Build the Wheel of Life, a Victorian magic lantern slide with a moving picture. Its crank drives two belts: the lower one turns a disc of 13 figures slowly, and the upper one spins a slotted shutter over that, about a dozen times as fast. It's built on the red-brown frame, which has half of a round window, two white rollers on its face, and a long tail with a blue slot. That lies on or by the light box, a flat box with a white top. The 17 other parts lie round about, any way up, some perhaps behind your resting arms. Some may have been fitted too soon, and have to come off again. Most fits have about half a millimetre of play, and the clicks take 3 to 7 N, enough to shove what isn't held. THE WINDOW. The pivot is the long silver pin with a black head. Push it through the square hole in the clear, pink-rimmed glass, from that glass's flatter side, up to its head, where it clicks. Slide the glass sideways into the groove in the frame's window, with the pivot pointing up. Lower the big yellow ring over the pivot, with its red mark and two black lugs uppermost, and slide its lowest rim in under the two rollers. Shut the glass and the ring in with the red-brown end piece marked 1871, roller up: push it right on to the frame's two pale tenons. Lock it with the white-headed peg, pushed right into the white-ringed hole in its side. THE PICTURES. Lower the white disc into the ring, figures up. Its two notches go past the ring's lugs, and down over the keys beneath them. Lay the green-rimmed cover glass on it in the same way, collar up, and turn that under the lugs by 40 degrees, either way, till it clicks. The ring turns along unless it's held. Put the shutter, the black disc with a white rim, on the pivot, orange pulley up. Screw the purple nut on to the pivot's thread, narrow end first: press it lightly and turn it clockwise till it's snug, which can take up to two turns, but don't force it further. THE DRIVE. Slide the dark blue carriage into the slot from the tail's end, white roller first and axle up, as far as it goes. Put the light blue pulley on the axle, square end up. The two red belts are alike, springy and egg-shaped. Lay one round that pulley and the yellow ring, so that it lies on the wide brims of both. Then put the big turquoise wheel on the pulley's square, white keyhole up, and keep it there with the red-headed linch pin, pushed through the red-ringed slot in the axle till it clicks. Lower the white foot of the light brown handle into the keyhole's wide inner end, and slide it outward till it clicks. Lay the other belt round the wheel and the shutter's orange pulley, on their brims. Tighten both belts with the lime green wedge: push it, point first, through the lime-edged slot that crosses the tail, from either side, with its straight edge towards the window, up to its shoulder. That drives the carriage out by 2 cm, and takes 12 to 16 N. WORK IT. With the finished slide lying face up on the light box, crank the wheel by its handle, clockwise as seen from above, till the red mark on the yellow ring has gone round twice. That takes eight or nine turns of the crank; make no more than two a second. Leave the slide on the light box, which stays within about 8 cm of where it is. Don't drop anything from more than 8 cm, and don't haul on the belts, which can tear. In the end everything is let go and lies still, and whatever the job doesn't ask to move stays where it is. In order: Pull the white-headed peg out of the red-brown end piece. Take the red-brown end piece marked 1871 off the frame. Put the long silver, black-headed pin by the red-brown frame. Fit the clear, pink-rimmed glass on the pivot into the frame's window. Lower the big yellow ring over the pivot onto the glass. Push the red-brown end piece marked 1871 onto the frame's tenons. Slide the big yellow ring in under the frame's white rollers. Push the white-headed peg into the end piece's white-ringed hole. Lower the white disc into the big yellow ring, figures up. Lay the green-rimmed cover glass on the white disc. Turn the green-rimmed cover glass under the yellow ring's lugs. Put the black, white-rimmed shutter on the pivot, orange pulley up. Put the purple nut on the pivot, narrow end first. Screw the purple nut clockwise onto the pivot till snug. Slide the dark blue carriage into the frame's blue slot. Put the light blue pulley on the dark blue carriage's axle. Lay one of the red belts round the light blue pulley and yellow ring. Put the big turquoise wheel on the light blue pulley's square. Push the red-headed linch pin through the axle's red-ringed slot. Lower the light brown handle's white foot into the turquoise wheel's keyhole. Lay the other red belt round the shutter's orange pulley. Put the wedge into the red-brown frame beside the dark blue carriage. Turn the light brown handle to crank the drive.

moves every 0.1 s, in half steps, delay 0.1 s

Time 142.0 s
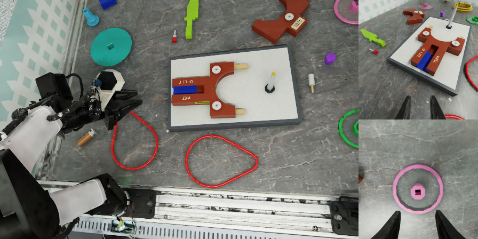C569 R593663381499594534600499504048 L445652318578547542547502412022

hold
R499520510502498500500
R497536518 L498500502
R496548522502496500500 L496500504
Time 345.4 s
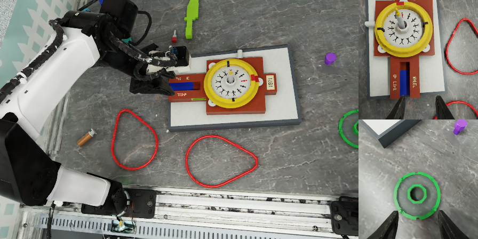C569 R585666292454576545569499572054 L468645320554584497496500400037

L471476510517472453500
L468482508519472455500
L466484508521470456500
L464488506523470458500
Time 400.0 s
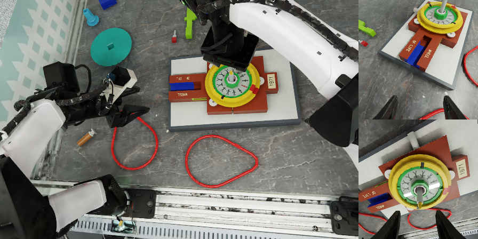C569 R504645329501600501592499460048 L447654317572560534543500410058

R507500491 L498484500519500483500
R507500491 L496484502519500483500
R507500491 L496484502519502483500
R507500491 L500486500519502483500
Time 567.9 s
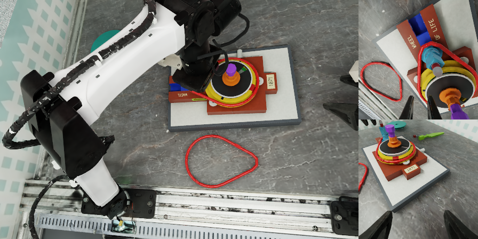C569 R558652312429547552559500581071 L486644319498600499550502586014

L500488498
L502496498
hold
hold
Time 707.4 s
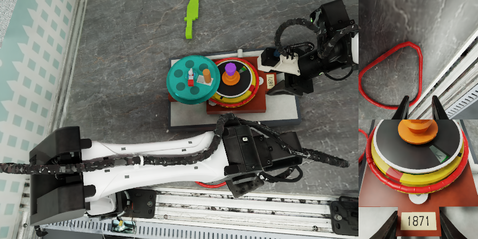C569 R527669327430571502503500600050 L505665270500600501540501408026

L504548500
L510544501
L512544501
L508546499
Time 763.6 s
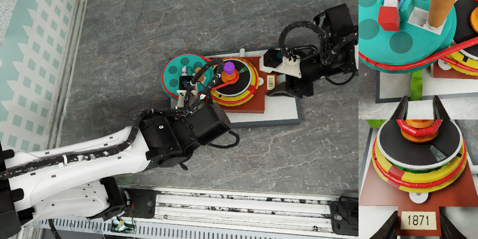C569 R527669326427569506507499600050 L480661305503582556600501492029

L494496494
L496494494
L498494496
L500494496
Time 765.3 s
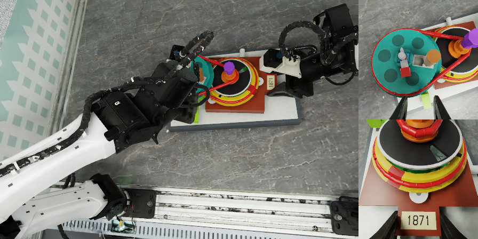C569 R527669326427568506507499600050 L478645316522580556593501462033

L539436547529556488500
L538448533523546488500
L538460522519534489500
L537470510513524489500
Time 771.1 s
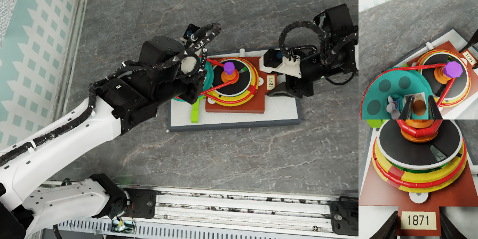C569 R527669326427568506507499600050 L486643327540570558581502441016

L438524448489498509490
L421522457491496511490
R500498506 L412520470493494513490
R503498510 L406514498495492512490
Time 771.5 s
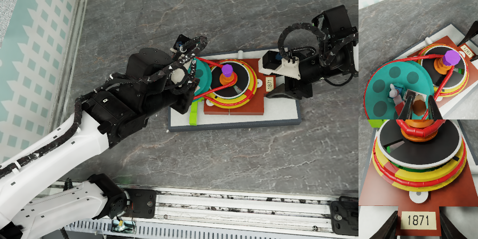C569 R526669325427568504506500600050 L480643321542570557580501440016

R505498510 L405510522499490514490
R505498510 L413502548505490514490
R505498510 L421496570511488513490
R505498508 L440490588515488511490
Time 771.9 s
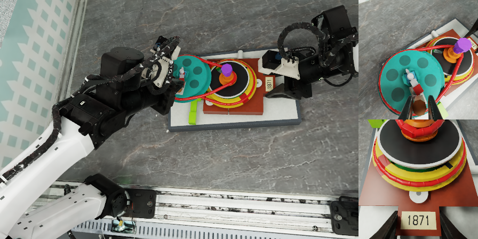C569 R526669325427568505507500600050 L470643324543571556580499440016

R505498508 L463482599517492509490
R504498506 L502476592514500503490
R504498506 L526474580512506497490
R504498506 L545474567510506493490
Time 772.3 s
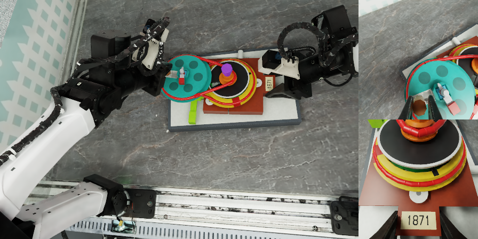C569 R526669325427568505507500600050 L466643337538570560582504443016

R504498506 L560474560507506489490
R504498506 L575476543505506490490
R504498506 L584478530503504490490
R504498506 L587482506499504490490
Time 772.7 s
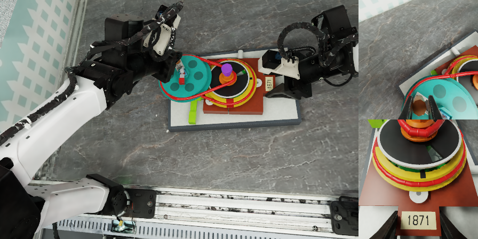C569 R526669325427568505507500600050 L475643342541570559580504440016

R504498506 L586486490497502490490
R502498504 L576492469493500490490
R502498504 L569498453491500491490
R502498504 L552502438489500493490
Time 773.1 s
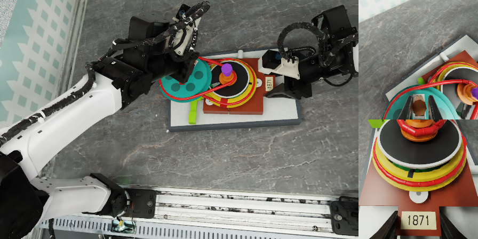C569 R526668325427568505507500600050 L484643339540571558579505440016

R500498504 L535508425488500495490
R498500504 L512514415486500495490
R498500504 L492518410486500497490
R500498504 L466520418486498501490
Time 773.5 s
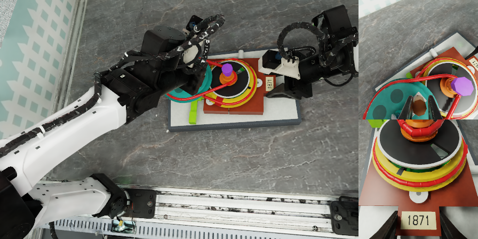C569 R526668325427568505507500600050 L487643330540570559580504440016

R500498504 L445524428486496507490
R500500504 L428522447487494509490
R498498504 L415522460489492511490
R498498504 L411518484491492511490
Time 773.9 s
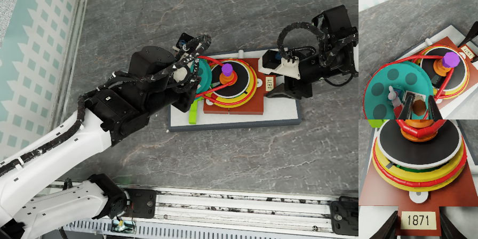C569 R526668325427568505507500600050 L481643322542570558580502440016

R500500504 L406514504495490510490
R500498504 L416506530501492510490
R500498504 L425498551507492510490
L448492568511496507490
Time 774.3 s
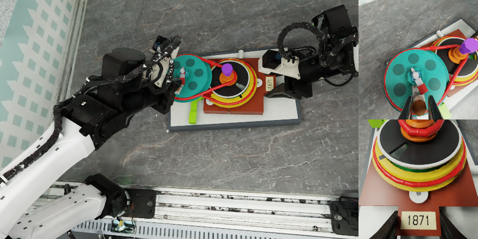C569 R526668325427568505507500600050 L468643325538571559583502444016

L471486574510502503490
L497480578510506501490
L513476579510506499490
L535476574510506497490
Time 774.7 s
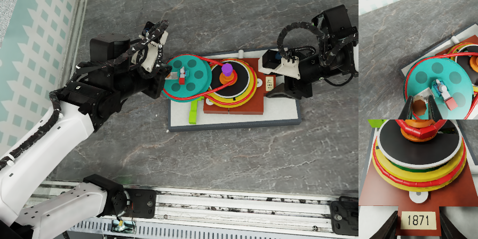C569 R526668325427568505507500600050 L466643335539570560582504443016

L551474567508506493490
L568474552505506492490
L575476539503504492490
L581480517501502490490
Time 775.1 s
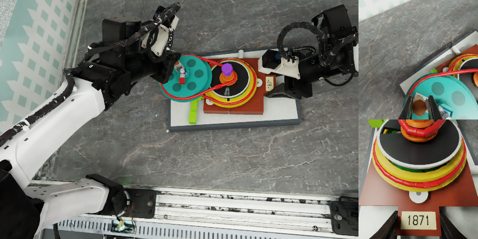C569 R526668325427569505507500600050 L473643342541570558580503440016

L586484498499502490490
L579488479497502490490
L576494461493502490490
L560500444489502493490
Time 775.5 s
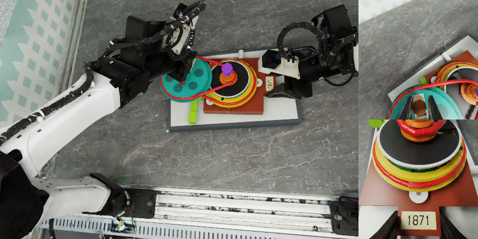C569 R526668325427569505507500600050 L483643340541570559579505439016

L547506431487500493490
L525510420486500495490
L506516409486500497490
L480520411484500499490
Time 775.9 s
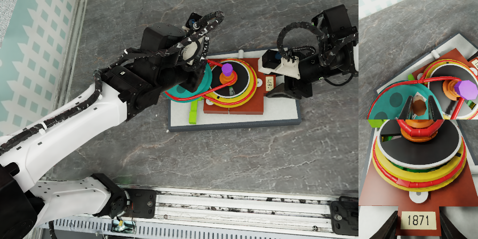C569 R526668325427569505507500600050 L487643332540570559580505440016

L456522419484496503490
L436522436486494507490
L423522451489492509490
L414520474491492511490
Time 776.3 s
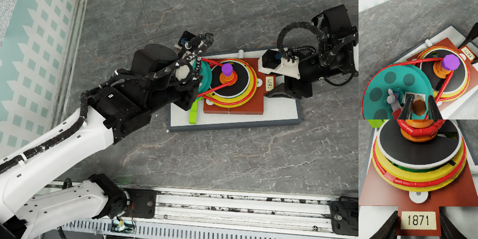C569 R526668325427569505507500600050 L482643323541570558580503440016

L409516492493492511490
L413510518497492510490
L416504538503492512490
L434496559509494509490
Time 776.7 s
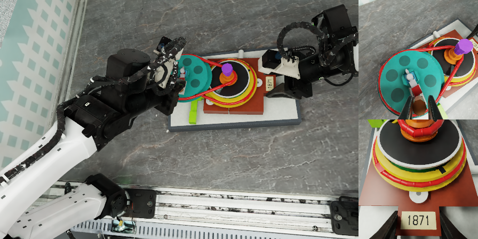C569 R526668325428569505507500600050 L471643323540571558582501442016

L451488574511496507490
L481484579510502503490
L501478580510504501490
L523476575510506497490
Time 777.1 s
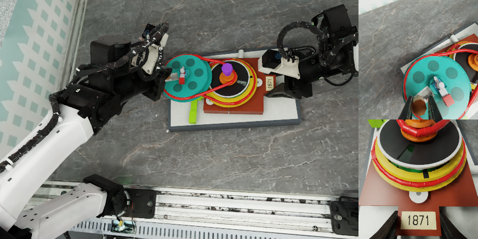C569 R526668325428569505507500600050 L466643334538570560582504444016

L541474569508506493490
L558474558505506492490
L571474547505506492490
L578478527503504492490
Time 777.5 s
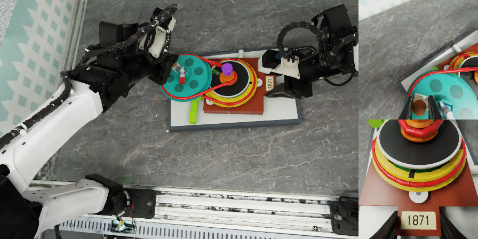C569 R526668325428569505507500600050 L472643342540570559581503441016

L579480513501504490490
L567482505501502490490
L558484496499502488490
L551486488497502488490
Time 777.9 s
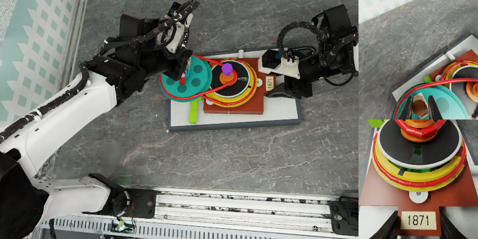C569 R526668325428569505507500600050 L479643342540570559580505440016

L547488487495502490490
L547488485495504490490
L543490483493504490490
L537490485493504490490
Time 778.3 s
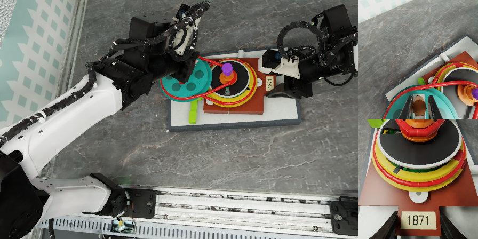C569 R526668325428569505507500600050 L483643340541570559580504440016

L529490490493502490490
L523494488496498494490
L519496487496496496490
L515498485496496498490
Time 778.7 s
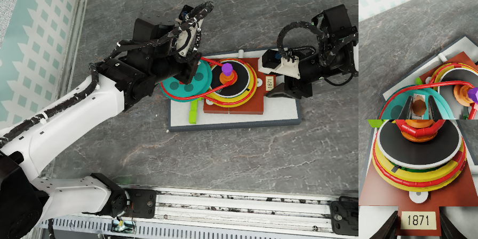C569 R526668325428569505507500600050 L484643340539570560581505442016

L515498485494498496490
L515498485494502496490
L515498485494502494490
L515498485494504494490
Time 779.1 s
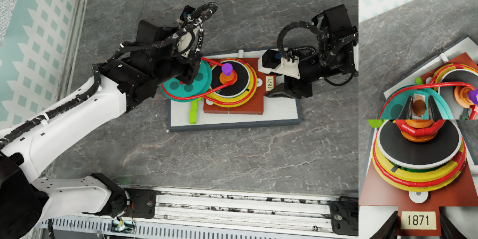C569 R526668325428569505507500600050 L484643340537570561582506443016

L515498485494504494490
L515498485494504494490
L513498487494504496490
L513498487494504496490
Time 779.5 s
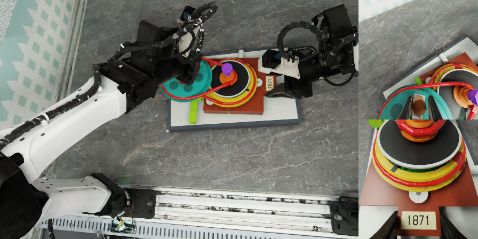C569 R526668325428569505507500600050 L485643339537570561582505443016

L509498491496504496490
L506498494
L504498496
L504498498
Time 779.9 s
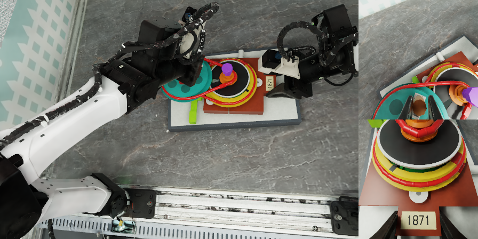C569 R526668325428569505507500600050 L486643338539571559582503442016

hold
hold
hold
hold
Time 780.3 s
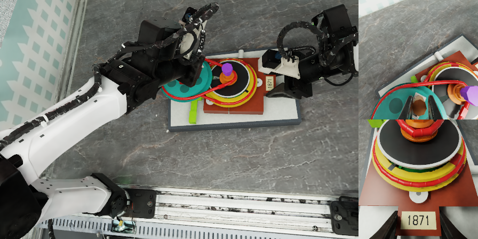C569 R526668325428569505507500600050 L486643338539571558581503442016

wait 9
L509500479498504498490
L517502457494510494490
L510508435492510499490
L499514422492506501490
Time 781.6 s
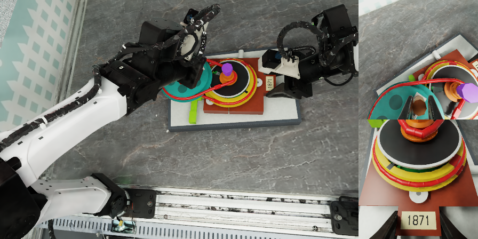C569 R526668325428569505507500600050 L487643334541572556580502440016

L477518421492500503490
L457522427494496506490
L438524442495494508490
L423524455497492512490
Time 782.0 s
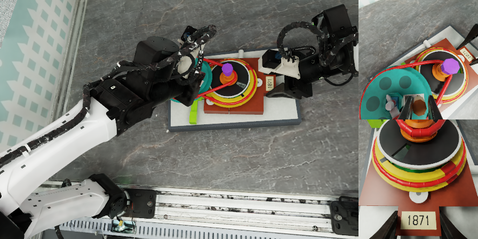C569 R526668325428569505507500600050 L484643324542572556579501438016

L412522476497490512490
L405520492499490512490
L407514514503492512490
L412508532507492514490
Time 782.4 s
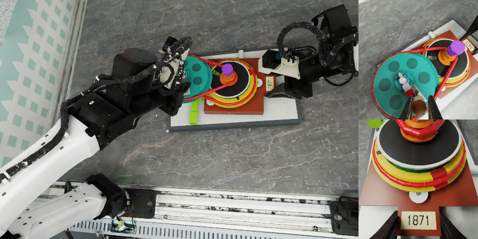C569 R526668325427569505507500600050 L474643321543572555580498440016

L423502553511494513490
L437494570515494511490
L458488583517496511490
L474482594519496509490
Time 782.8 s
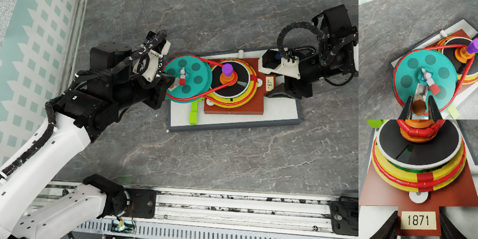C569 R526668325427569505507500600050 L466643328542572556581498441016

L500478594518498505490
L520476591520500501490
L543474579518502499490
L557474568516504497490
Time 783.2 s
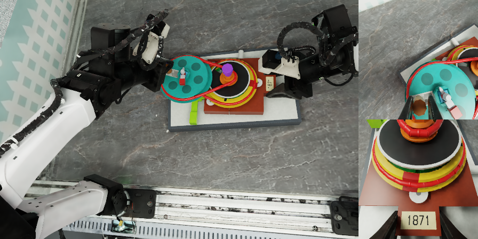C569 R526668325427569505507500600050 L468643338541572556581500441016

L571478547514504495490
L580480529510504493490
L580484503505502492490
L579490483501500492490
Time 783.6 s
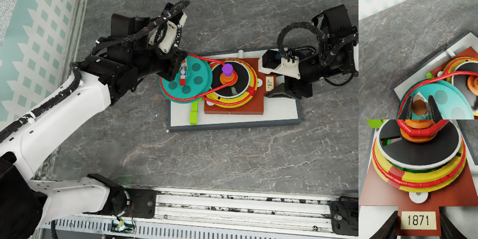C569 R526668325427569505507500600050 L479643341543571556578501438016

L562496464498498494490
L545504455496496498490
L517506449496490502490
L506512435496492502490
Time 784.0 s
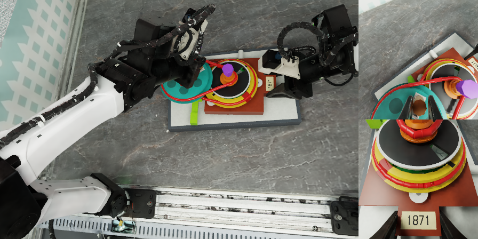C569 R526668325427569505507500600050 L487643335543572554578501437016

L487516427496494502490
L467520426494494504490
L446522438495492508490
L428524447495490512490
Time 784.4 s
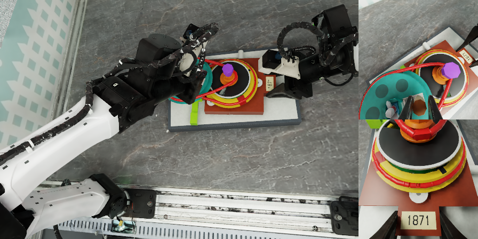C569 R526668325427569505507500600050 L485643325543572555578500438016

L415524466497490512490
L405522482499488512490
L406516504501490512490
L407512522505490514490
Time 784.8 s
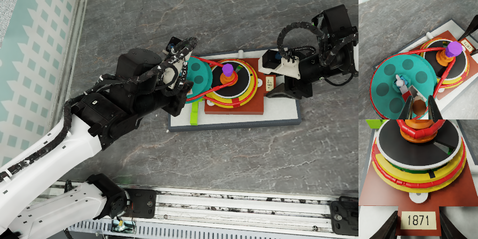C569 R526668325427569505507500600050 L476643321542572555580499440016

L419506546509492513490
L428498561515494513490
L445492578517496511490
L462486591519498509490
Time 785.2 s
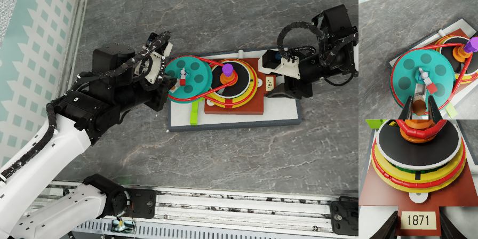C569 R526668325427569505507500600050 L467643326542572556581498441016

L487480597519498507490
L507476596520500505490
L532476584518500501490
L545474575518500497490
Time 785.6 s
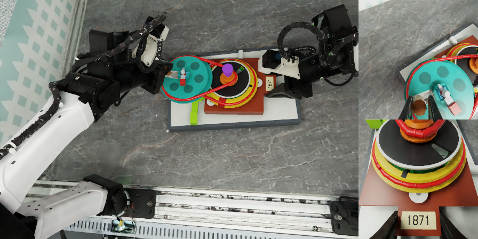C569 R526668325427569505507500600050 L467643337541572556581500441016

L562476556514502495490
L573478541512502495490
L579482517508502493490
L580488497504500494490
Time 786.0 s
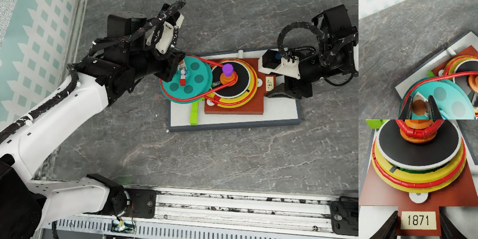C569 R526668325427569505507500600050 L477643342543571556578501438016

L568492473500498494490
L555500460496496496490
L533506450496494500490
L516508441496494502490
